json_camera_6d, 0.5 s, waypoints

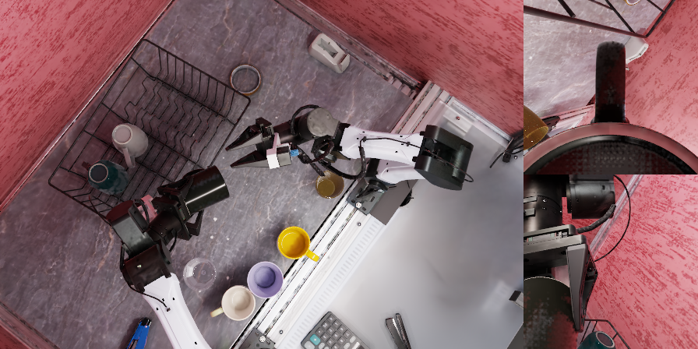R -57 -39 1058, -90 37 -24, -24 -88 -42, 37. L -151 45 1111, 48 -60 64, -23 -79 -57, 80. Camera 1352, 0 -15 -99
{"right": {"position": [-0.057, -0.039, 1.058], "rotation": [0.366, 0.314, -0.876, -0.243, -0.876, -0.415], "gripper": 0.037}, "left": {"position": [-0.151, 0.045, 1.111], "rotation": [-0.849, -0.124, 0.514, -0.228, -0.791, -0.567], "gripper": 0.080}}

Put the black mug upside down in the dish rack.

{"right": {"position": [-0.044, 0.013, 1.120], "rotation": [-0.067, 0.232, -0.970, -0.436, -0.882, -0.180], "gripper": 0.038}, "left": {"position": [-0.189, 0.007, 1.119], "rotation": [-0.931, -0.361, 0.061, 0.231, -0.710, -0.665], "gripper": 0.039}}
